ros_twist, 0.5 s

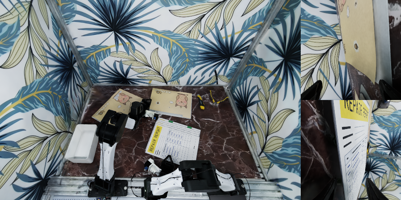R 129 -17 52, 87 -29 -39, 36 -14 92, 50. L 505 87 56, 79 -50 -37, -31 20 -93, 92. Camera -105 79 896, 62 0 -79, -1 -100 -1

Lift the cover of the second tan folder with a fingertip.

right_twist: {linear: {x: 0.000, y: 0.000, z: 0.000}, angular: {x: 0.00, y: 0.00, z: 0.00}}
right_gripper: {position: 0.050}
left_twist: {linear: {x: 0.000, y: 0.000, z: -0.022}, angular: {x: 0.00, y: 0.00, z: 0.00}}
left_gripper: {position: 0.092}
